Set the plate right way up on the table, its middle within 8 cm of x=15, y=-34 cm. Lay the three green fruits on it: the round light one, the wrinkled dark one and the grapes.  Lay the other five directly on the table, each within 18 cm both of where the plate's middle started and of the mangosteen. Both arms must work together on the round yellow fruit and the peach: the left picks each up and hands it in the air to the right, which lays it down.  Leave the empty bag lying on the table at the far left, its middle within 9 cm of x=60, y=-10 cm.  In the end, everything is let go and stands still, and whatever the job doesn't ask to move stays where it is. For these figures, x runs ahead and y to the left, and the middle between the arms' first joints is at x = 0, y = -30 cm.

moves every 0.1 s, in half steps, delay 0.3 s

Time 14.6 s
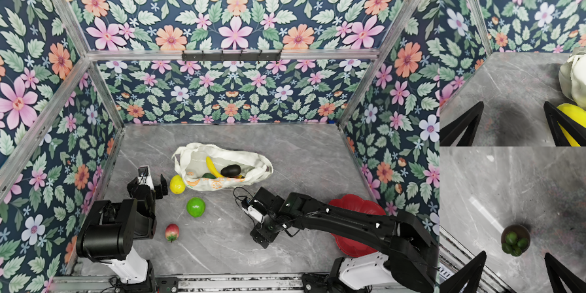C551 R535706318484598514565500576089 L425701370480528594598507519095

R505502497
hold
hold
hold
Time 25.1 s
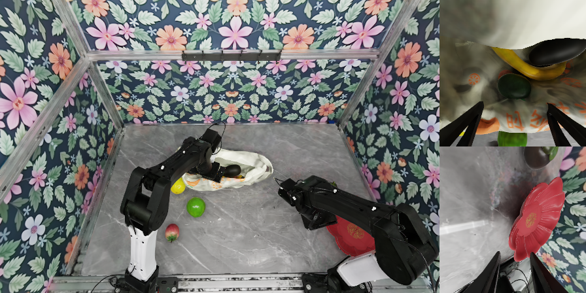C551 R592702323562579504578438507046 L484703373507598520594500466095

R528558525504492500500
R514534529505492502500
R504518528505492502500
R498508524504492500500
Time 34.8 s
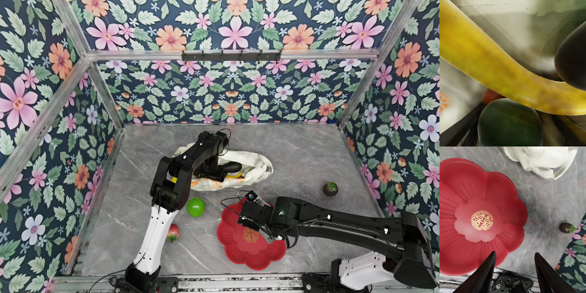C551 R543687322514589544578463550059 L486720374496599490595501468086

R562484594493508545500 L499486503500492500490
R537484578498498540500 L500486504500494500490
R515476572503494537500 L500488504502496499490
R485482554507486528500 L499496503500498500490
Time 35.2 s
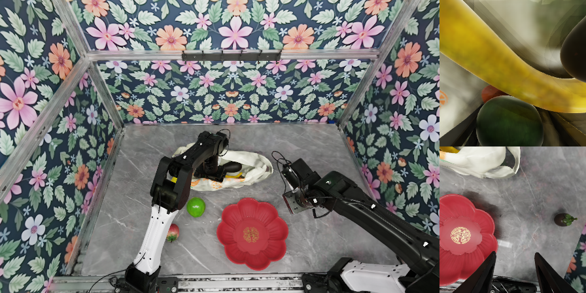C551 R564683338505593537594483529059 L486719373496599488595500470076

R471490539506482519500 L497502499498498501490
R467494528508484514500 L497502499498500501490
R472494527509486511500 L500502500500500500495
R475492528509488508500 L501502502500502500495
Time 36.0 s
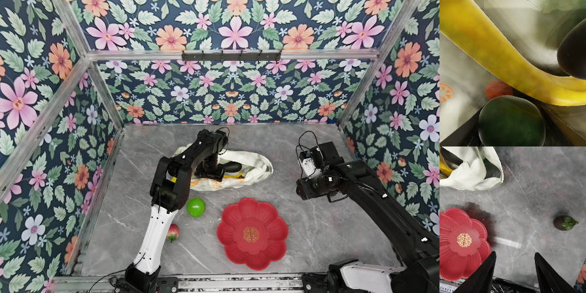C551 R571681345492594534596499526059 L486717374496599488596500472070

R497498506
hold
hold
R503502496
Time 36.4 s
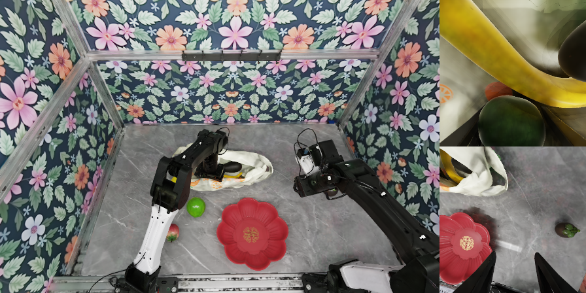C551 R569680348489592537596500529059 L486718374496599488596500472070

R503502496
R503502496
R503502496
R503502496
R503502496
R503502496
R503502496
R503502496 L501488502
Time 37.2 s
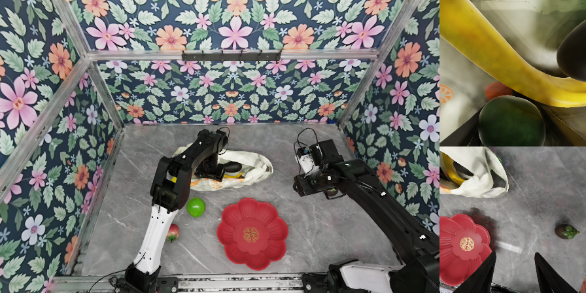C551 R569680349488592538596500529059 L486718374496599488596500472070

R501502497 L502476503
R501502497 L504452511505500497500
R501502497 L504434516507500496500
R501502497 L502404512515500494500
R501502497 L499378507520498491500
R501502497 L510366469524512486500
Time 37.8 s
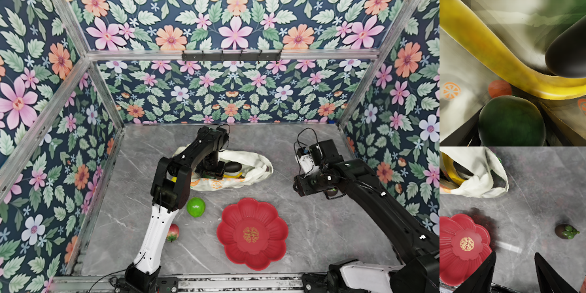C551 R569680349488592538596500529059 L487713376497600490596500472070

R501502497 L526342444533526481500
R501502497 L561368408531552478500
L595412391528574477500
L616470380520588479500
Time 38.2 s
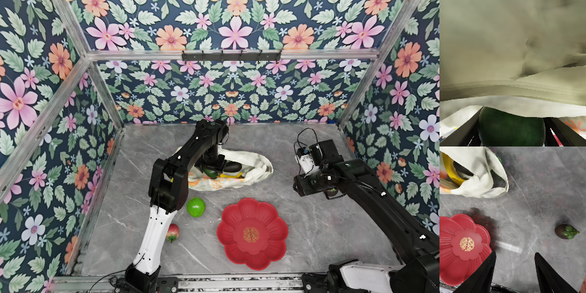C551 R569680349488592538596500529059 L487702375500600496595499470070

L619502380515592482500
L615506387516590480500
L616496391519590476500
L617492390519590473500
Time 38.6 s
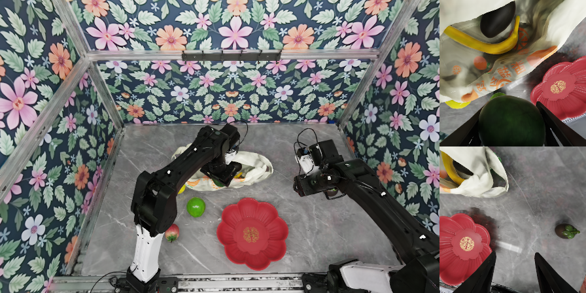C551 R569680348488592537596500529059 L498690356507600502579496439070

L618492388519592473500
L616500384518592474500
L612506382515590473500
L595538403513574474500
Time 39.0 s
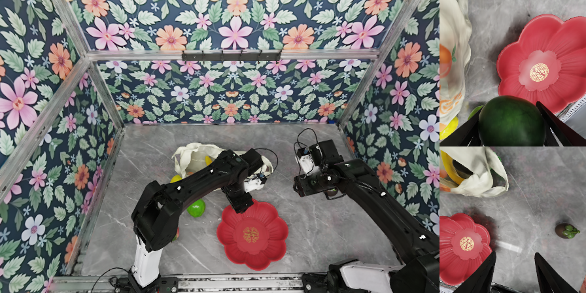C551 R569680348488592537596500529059 L515694336513599499542493409070

L578570426511560478500
L551588464508536482500
L540590489506520483500
L531576503505508484500
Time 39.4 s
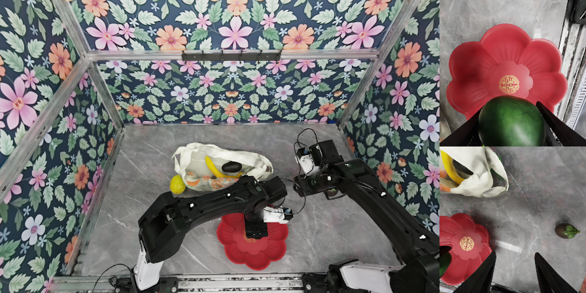C551 R569680348488592537596500529059 L529700316518598495498495400070

L530558504505504484500
L528528505505504484500
L525510504503504485500
L522500502502502487500
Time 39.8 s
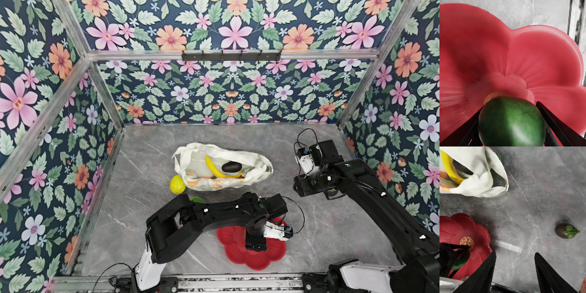C551 R569680348488592537596500529059 L531715313519598494487496401070

L515500498501502490500
L512500498501502493522
L510502497501502493522
L510500497501502493514
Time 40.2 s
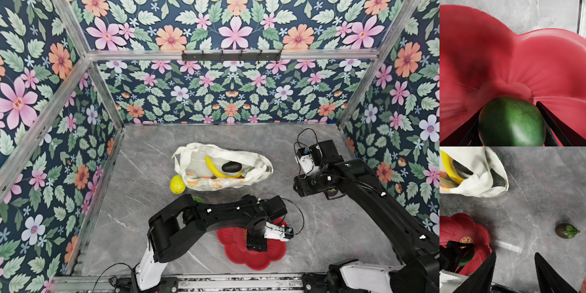C551 R569680348488592537596500529059 L533717314522597495486498401070

L505500497
L503496498
hold
hold
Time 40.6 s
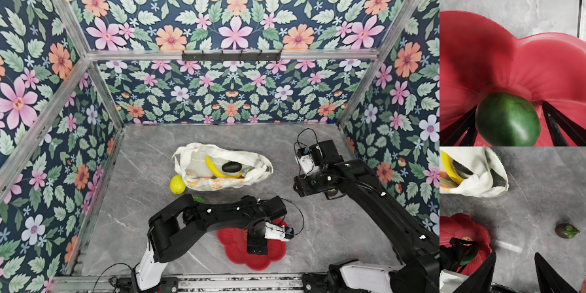C551 R569680348488592537596500529059 L534718314524597495486498401091

L498496501
L498496501
L498494501
L498494501
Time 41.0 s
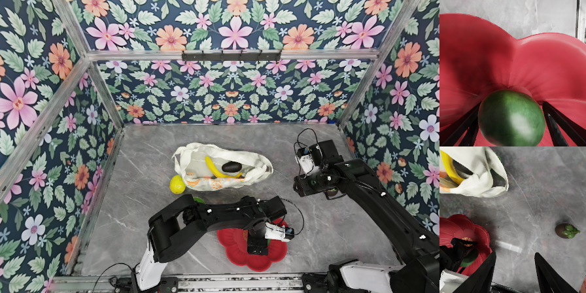C551 R569680348488592537596500529059 L534718313525597495486498401091

L498496501
L498498501
L498496501
L498496501
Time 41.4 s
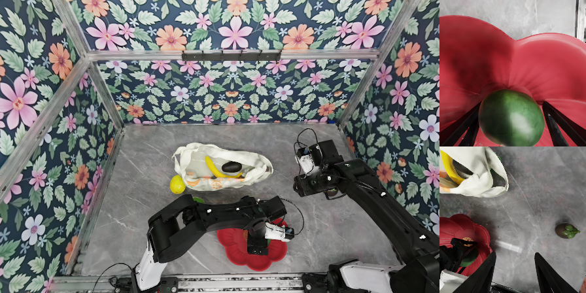C551 R569680348488592537596500529059 L534718313526597495486498401091

R482504508500488496505 L495472503
R462506519500478491505 L492446502
R428512538500456484500 L487398505500496500500
R405512560503440477500 L486358508
R386508578509428472500 L444362527503472494500
